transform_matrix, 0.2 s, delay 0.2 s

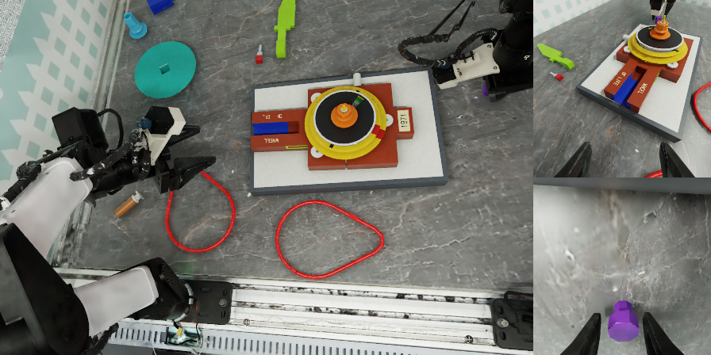R 397 -240 25, 1 0 -100, 99 12 1, 39. L 254 259 110, 47 -74 -47, -85 -53 -2, 58. Camera -1 3 712, 31 21 -93, 7 -98 -20
right matrix: -0.118 0.993 0.005 0.397 0.993 0.118 0.004 -0.240 0.003 0.005 -1.000 0.025; gripper: 0.039
left matrix: 0.233 -0.850 0.472 0.254 -0.411 -0.526 -0.745 0.259 0.881 -0.020 -0.472 0.110; gripper: 0.058

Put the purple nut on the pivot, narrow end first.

right matrix: -0.137 0.991 0.006 0.397 0.991 0.137 0.003 -0.238 0.002 0.006 -1.000 0.021; gripper: 0.040
left matrix: 0.232 -0.851 0.472 0.254 -0.409 -0.525 -0.746 0.259 0.883 -0.020 -0.470 0.110; gripper: 0.059
